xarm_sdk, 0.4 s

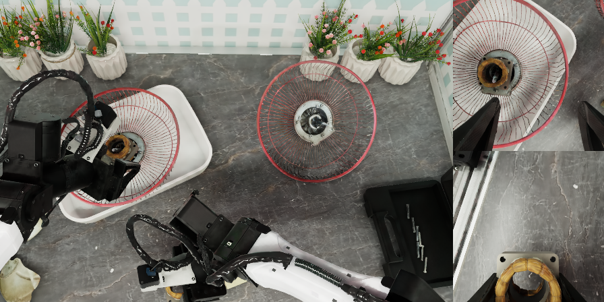R 180 65 72, -20 50 -84, 97 25 -8, 58. L 381 176 186, 53 -47 -71, -56 -82 12, 73. Camera 72 1 867, 43 -3 -90, -2 -100 2
right.set_servo_cartesian([179.6, 65.2, 72.2, -174.3, -32.3, 101.4])
right.set_gripper_position(537)
left.set_servo_cartesian([381.2, 176.0, 186.4, 170.1, -43.7, -27.3])
left.set_gripper_position(679)

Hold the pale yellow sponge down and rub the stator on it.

right.set_servo_cartesian([184.5, 143.2, 81.1, -179.9, -33.4, 97.5])
right.set_gripper_position(415)
left.set_servo_cartesian([423.3, 212.2, 179.1, 173.7, -41.8, -36.2])
left.set_gripper_position(815)
